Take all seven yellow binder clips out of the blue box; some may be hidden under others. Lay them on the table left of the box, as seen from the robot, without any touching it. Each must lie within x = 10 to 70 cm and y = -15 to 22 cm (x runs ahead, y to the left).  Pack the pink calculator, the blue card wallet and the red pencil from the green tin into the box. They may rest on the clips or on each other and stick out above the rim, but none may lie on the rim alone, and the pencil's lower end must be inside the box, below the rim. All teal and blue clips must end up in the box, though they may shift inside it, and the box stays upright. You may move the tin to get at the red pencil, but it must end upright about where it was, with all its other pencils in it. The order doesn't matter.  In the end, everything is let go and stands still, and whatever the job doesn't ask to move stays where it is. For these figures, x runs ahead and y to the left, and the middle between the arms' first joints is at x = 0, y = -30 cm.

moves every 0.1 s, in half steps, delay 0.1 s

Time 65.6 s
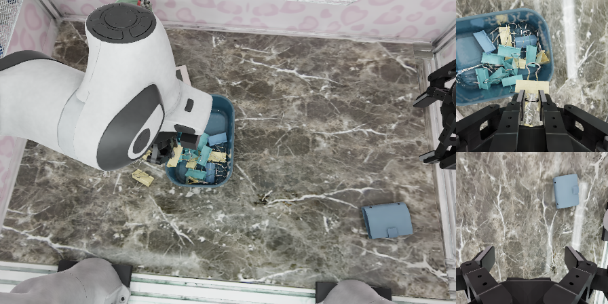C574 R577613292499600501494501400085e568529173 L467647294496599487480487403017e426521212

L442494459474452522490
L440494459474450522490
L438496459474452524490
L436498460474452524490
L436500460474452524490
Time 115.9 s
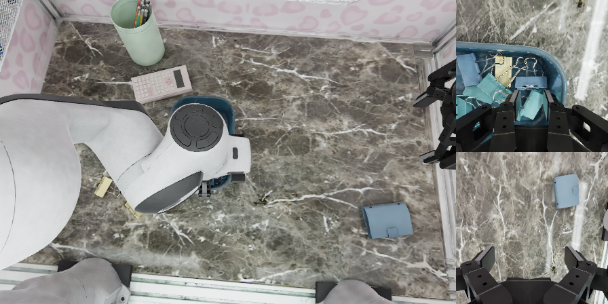C574 R577613292499600501494501400085e568529173 L485673288496600503501503400030e433523237

L525516506495492492500
L525516506495492490500
L522516504493494493500
L516514501493496495500
L510512497494496497500
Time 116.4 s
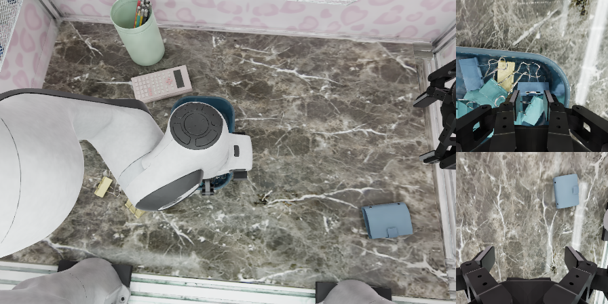C574 R577613292499600501494501400085e568529173 L487674289499600502504502400030e433524240

L504506496
L500502496
L498498498
L498494498
L498494500
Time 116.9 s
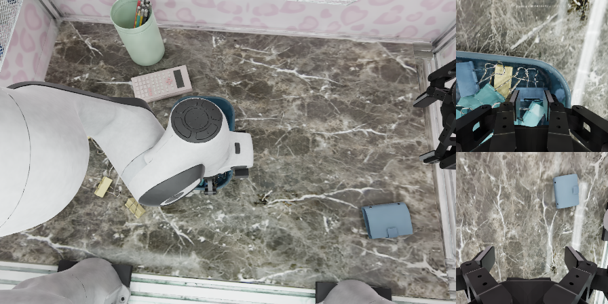C574 R577613292499600501494501400085e568529173 L489676288501600499505499400030e433525244

L498494500
L498494500
L498494500
L498494500
L498494500
L498494500
L496494500
L496496498
L496498498
L494500497500502502470
L493502495500502502470
L493502495500502502472
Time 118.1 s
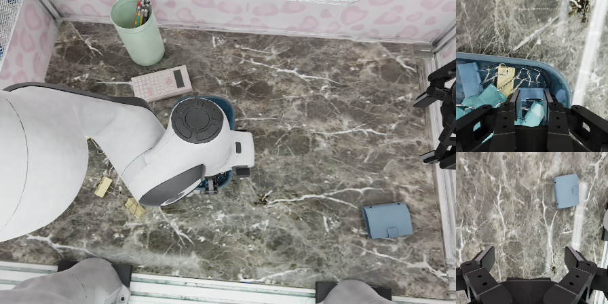C574 R577613292499600501494501400085e568529173 L489675289501600501505501400023e433525243

L493504495500500502484
L495502494500500502484
L496502496500500502484
L496502496
L496502496
L496504498
L498504498
L500488498
L502472500
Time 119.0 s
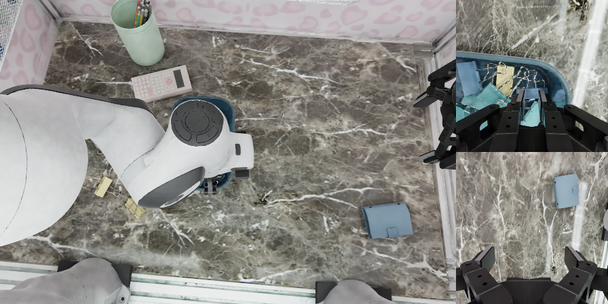C574 R577613292499600501494501400085e568529173 L488675288500600501505501400017e433524241

L502456502
L505444506
L505436512504504498490
L505432512504506498490
L507428511504506498490
